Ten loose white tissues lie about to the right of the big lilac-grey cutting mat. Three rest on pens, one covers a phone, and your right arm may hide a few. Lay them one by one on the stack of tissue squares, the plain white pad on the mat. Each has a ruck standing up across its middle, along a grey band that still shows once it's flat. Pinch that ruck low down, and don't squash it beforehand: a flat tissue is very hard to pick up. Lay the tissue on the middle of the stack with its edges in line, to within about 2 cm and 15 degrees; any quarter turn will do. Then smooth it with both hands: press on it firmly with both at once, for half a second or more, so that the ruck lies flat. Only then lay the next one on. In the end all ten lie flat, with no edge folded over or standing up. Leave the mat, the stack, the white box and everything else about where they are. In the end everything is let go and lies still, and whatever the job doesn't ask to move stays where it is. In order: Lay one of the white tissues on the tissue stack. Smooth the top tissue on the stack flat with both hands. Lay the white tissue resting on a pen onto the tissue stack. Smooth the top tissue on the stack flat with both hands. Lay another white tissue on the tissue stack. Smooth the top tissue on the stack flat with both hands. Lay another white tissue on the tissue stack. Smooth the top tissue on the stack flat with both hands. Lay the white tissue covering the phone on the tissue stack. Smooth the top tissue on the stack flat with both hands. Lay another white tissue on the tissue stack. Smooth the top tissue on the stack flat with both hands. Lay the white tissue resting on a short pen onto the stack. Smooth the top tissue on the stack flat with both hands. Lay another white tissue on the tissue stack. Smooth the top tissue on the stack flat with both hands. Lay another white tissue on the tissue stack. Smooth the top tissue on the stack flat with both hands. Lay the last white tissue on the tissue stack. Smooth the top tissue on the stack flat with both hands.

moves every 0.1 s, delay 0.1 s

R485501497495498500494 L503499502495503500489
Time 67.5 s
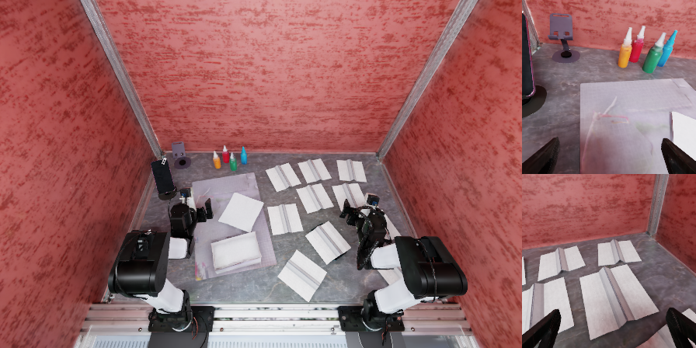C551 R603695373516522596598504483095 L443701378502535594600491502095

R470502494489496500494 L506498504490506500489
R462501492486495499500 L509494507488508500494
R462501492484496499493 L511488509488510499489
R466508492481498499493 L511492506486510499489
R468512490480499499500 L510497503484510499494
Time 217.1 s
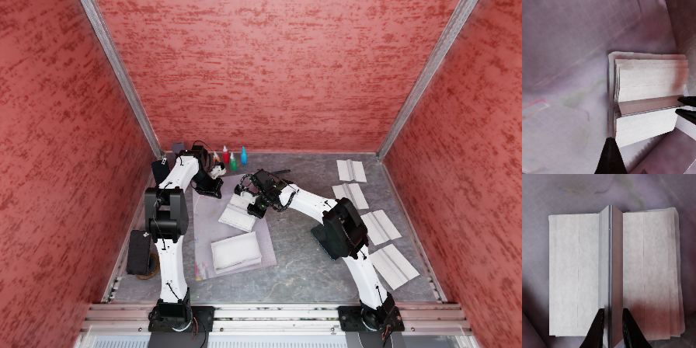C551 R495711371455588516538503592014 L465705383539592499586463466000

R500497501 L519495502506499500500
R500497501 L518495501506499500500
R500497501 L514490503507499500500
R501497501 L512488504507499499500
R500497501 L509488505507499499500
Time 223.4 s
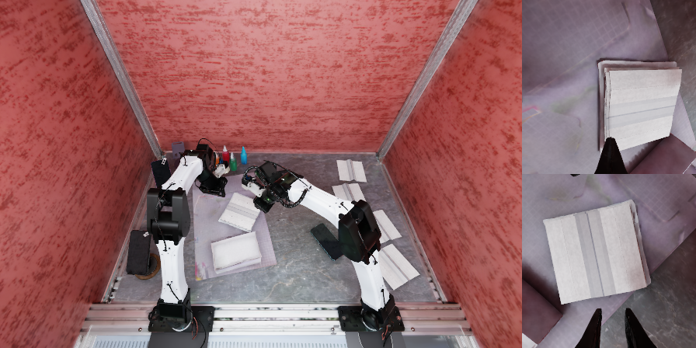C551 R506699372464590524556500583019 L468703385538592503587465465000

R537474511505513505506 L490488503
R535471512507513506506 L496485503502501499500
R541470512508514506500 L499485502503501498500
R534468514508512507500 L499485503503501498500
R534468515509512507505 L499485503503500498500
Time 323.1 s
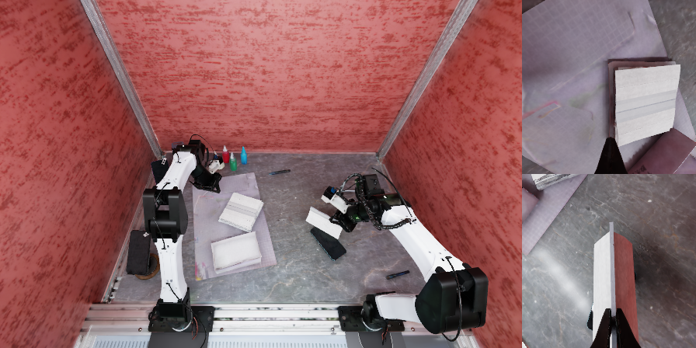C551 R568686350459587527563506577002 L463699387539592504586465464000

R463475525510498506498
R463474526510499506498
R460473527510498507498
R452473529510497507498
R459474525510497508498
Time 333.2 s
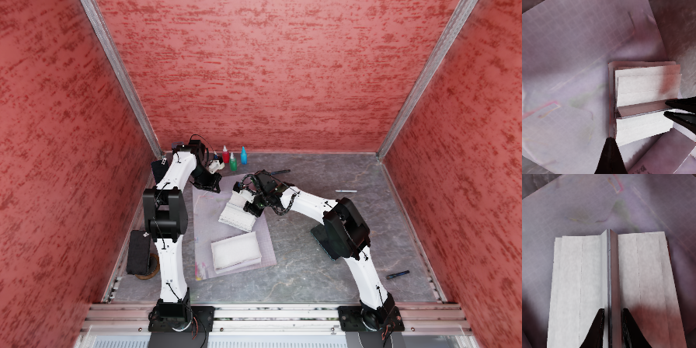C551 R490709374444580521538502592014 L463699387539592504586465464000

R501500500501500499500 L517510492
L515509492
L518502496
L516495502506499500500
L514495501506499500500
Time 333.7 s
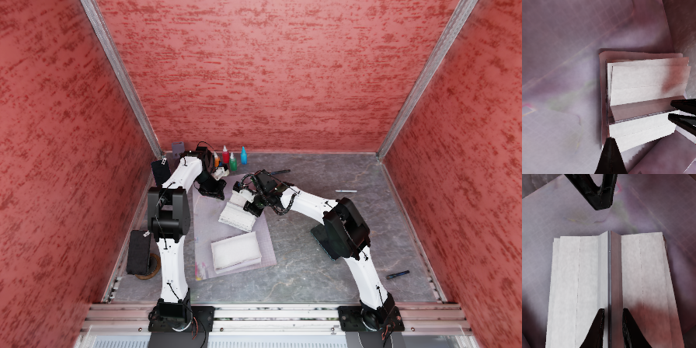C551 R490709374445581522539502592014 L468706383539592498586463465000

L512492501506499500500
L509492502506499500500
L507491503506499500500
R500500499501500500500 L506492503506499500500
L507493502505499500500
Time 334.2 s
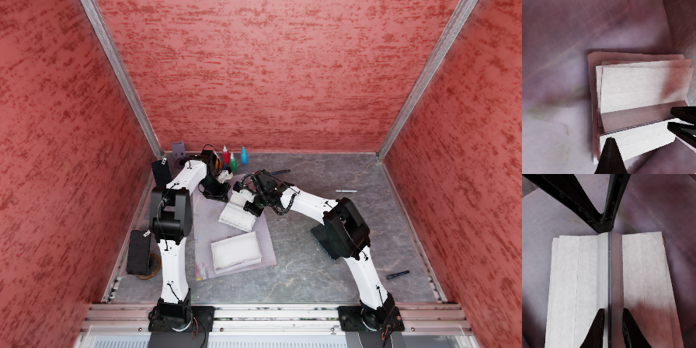C551 R490709374445581522539501592014 L472709382539592499586463466000

L507493502505500500500
L507493502505500500500
L505491503505500500500
L503489503505500500500
R499497500 L502487503505500500500
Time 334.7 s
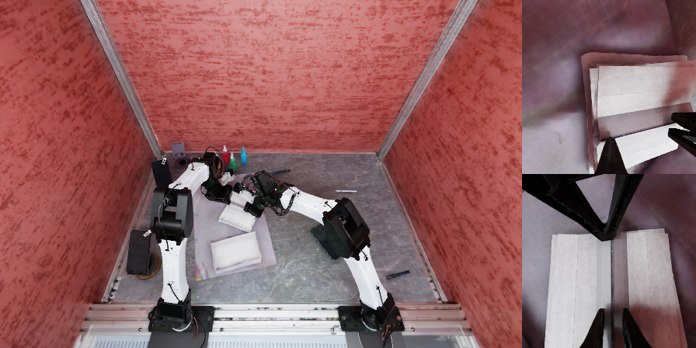C551 R491710374446581522539501592014 L473711381539592499586463466000

R499495501 L502487503505500500500
R499495501 L502487502505500500500
R499494501 L502487502505500500500
R499495501 L502488502504500500500
R500495501 L501492502
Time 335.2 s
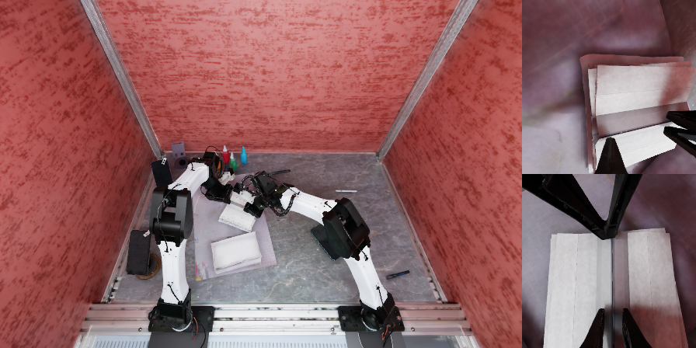C551 R491710374446581522539501592014 L474709382539592502586464465000

R500497500 L500498501
hold
hold
hold
hold
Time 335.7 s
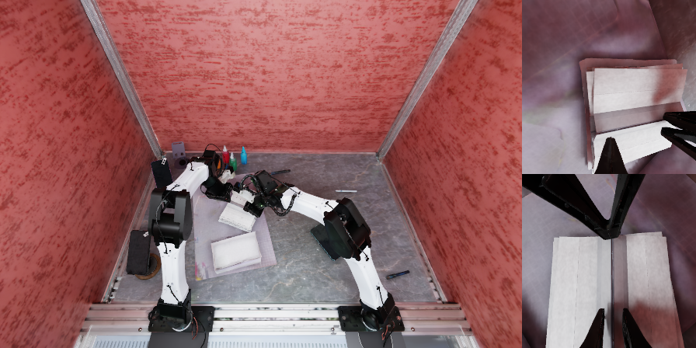C551 R490709374445580523539501592014 L474708382539592503586465464000

R500502500500500499494 L501506502
R500503500500500499494 L502511504
R500507500 L502516503
R500510500 L501522502
R500513500 L500525499
R500514500 L500526499
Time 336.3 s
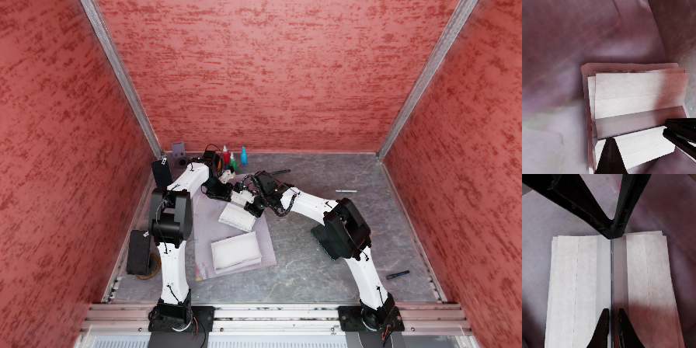C551 R491710374445580523539500592006 L474709383539592505586465463000

R499513500 L500522500
R500515499 L500521499497500501500
R501517499 L500521498496500501500
R503519498499500497500 L500522496495500501500
R503520498498500496500 L500523495495501501500
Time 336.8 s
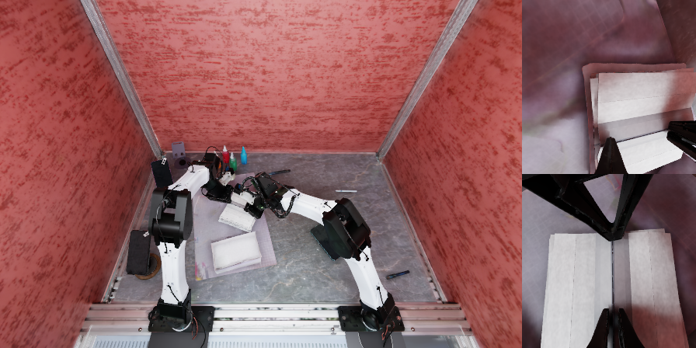C551 R491711374445580524539500592006 L474712383539592506587466463000

R503521498498500496500 L499523495495501501500
R503521497497500496500 L500521495495501501500
R504522497497500496500 L500519496495501501500
R503521497497499496500 L500518496495501501500
R503521497497499497500 L499517496495501501500
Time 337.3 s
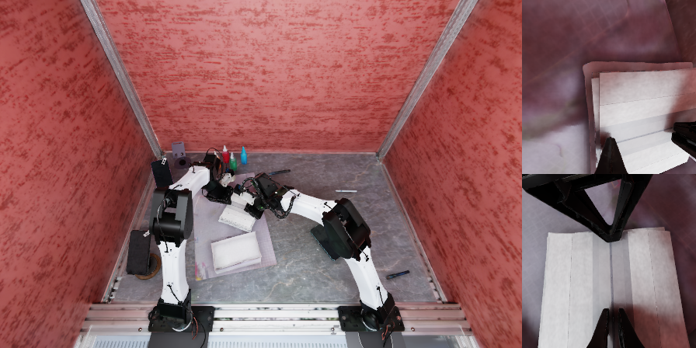C551 R491712374445580524539499592006 L474714383539592505587466464000

R503520497497500497500 L500517496496501501500
R503520497497500497500 L500516496496501501500
R503519497497500497500 L500515496496501501500
R503518497497500497500 L500515496496501501500
R503517497497500497500 L499514496496501501500
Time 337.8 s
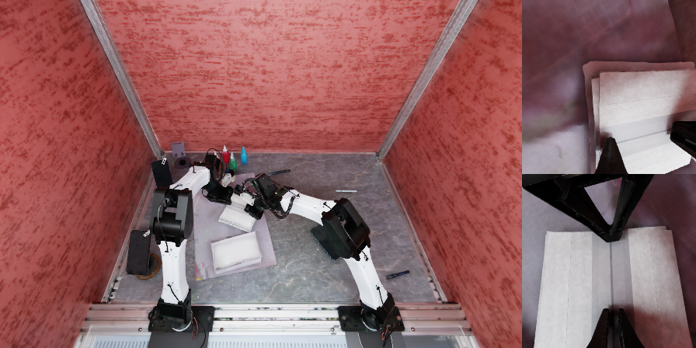C551 R491712374445580524539498592006 L474714383539592504587465464000

R504516496497500497500 L499514496497501501500
R504515496497500497500 L499514496497501501500
R504515496497500496500 L499514496497501501500
R505515496496500496500 L499514496497501501500
R505515495496500496500 L499514496497501501500
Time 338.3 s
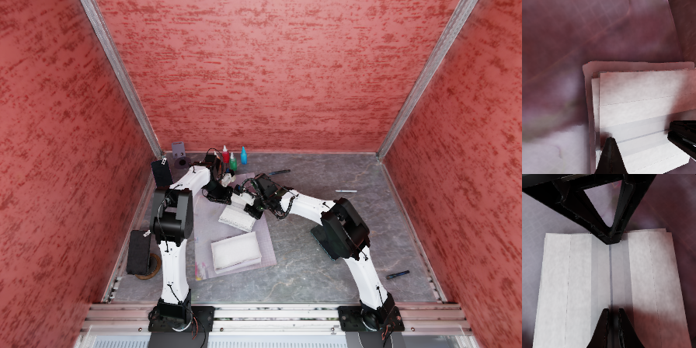C551 R490713374445580525539498592006 L474714383539592504587465464000

R505515495496500496500 L499514496497501501500
R506515495496500496500 L499514496497501501500
R506515495496500496500 L499514496497501501500
R506515495496500496500 L499514496497501501500
R503501498497500498500 L499502498498500500500
R501488500498500499500 L499490499499500500500
R502469500498500499506 L498467500499500500514
R502450500498500500506 L496444501500500500512
R505433499499500501517 L483439507501500499525
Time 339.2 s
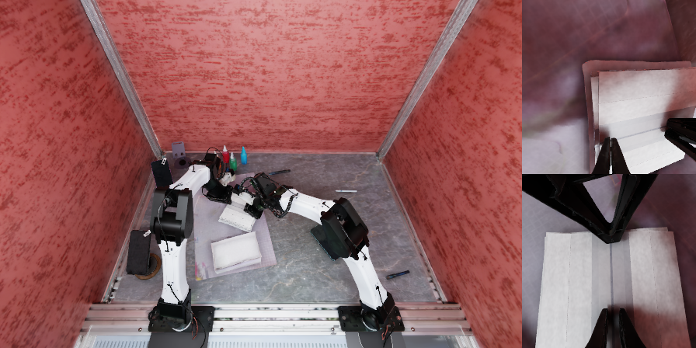C551 R490712374447581523539500592009 L474711383538592503587465464008

R507420499501500503514 L469446508500500499516
R519425491502500503521 L458464505498500500521
R528430487503500504514 L456480503496500500513
R532436488504500505508 L464490500495501499507
R524451493503500505500 L479493497496502499500
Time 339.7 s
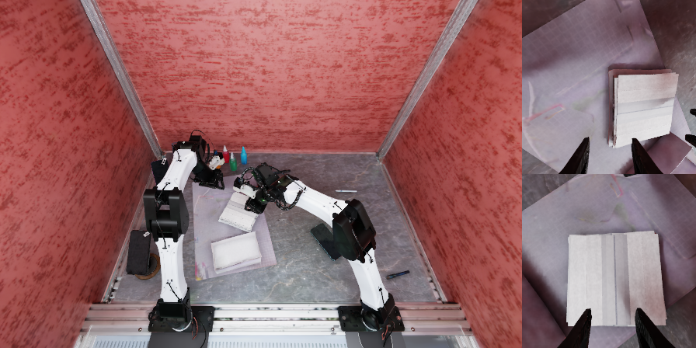C551 R495698371449584521538501592037 L463695390538592507588467465040

R521463494503500505512 L491491495498502498500
R518470493502499505512 L497490494
R519469491503499505507 L499489496
R515462496505500507500 L499489498
R512459498506500507500 L499489499
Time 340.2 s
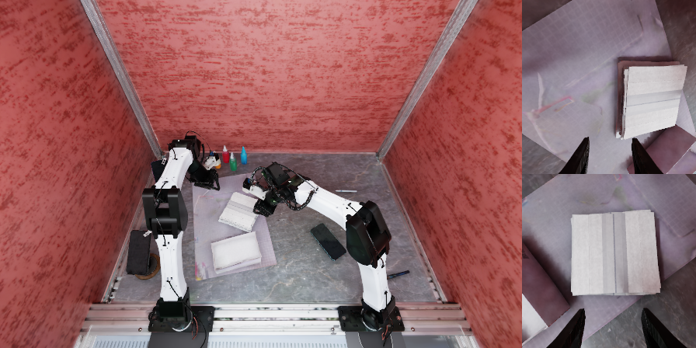C551 R503696368451585519539502592049 L459696389538593502587466465040

R509460499506499508500 L499489500
R508463500506499508500 L499490501
R509465499505500507500 L499492501
R508464500506500507500 L500494500
R505463501506500508500 L501495500
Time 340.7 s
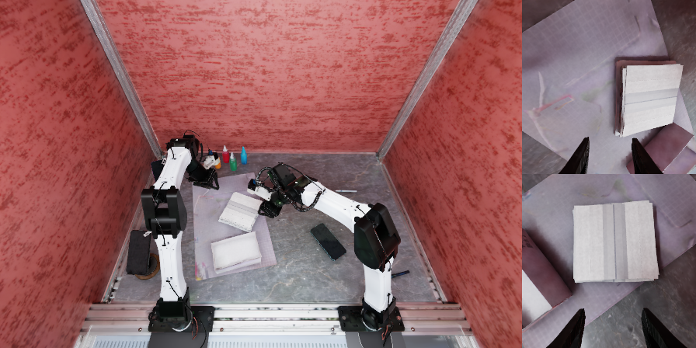C551 R507695366451585519539502592049 L459695389539592503586464465040

R503464502506500508500 L501496500
R501465504506500508500 L500496500
R500466505506500507500 L500496500
R499466504506500507500 L500497500
R499466504506500507500 L500497500
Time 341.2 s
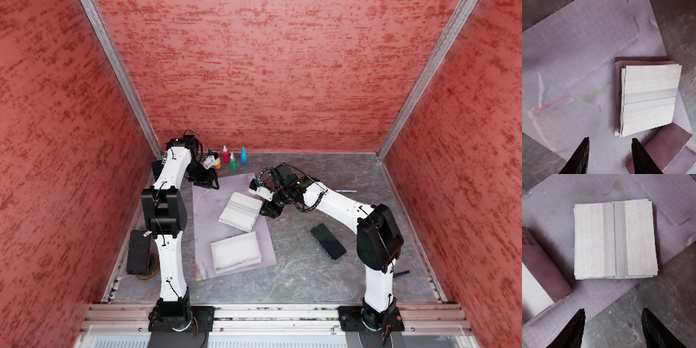C551 R509694365451585519539502592049 L459694389540592503586464465040

R499468504506500507500 L500497500
R499475503505499506500
R498487502503499503500
R498498501
R499503501
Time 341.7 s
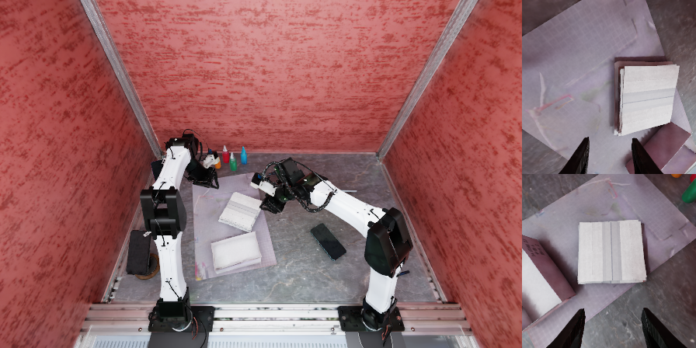C551 R509685366445580523538500592049 L459693389539592504586464464040

R499503501
R499503501
R499503501 L500502500
R499503501
R499502501
R499502500
R499503500
R500504500
R500504499
hold
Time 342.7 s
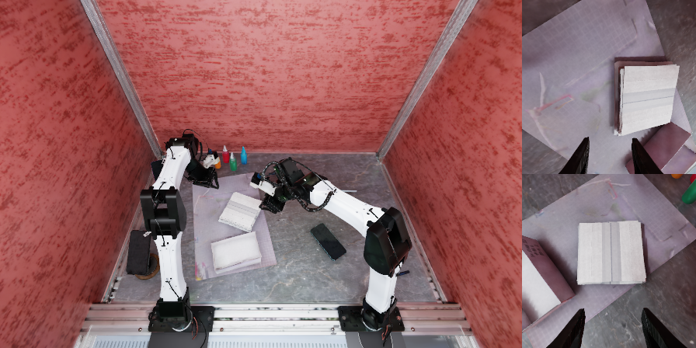C551 R508685366445580523538499592049 L459693389539592504586464464040

hold
hold
hold
hold
hold
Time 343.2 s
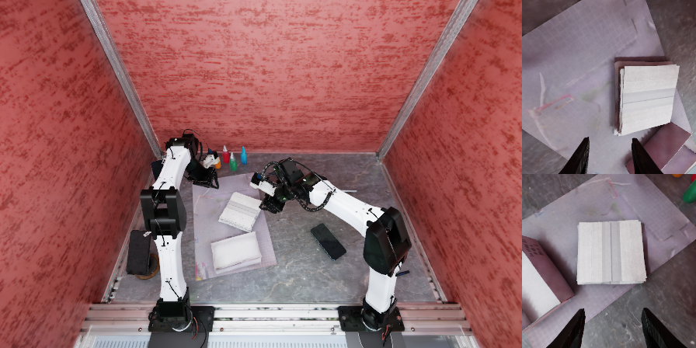C551 R508685366445580523538500592049 L459693389539592504586464464040

hold
hold
hold
hold
hold
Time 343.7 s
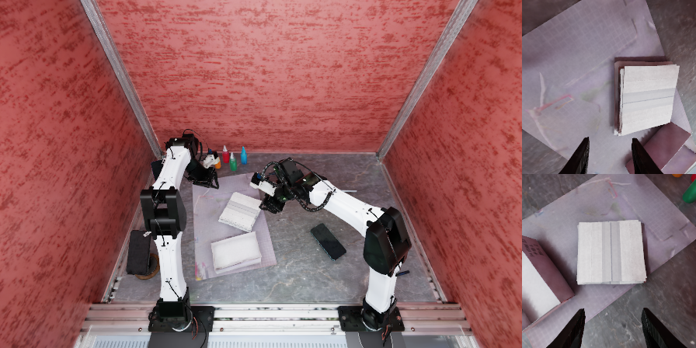C551 R508685366445580523538500592049 L459693389539592504586464464040

hold
hold
hold
hold
hold
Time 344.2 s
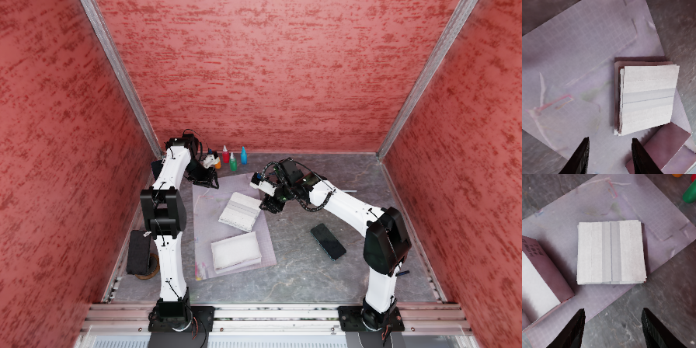C551 R508685366445580523538500592049 L459693389539592504586464464040

done
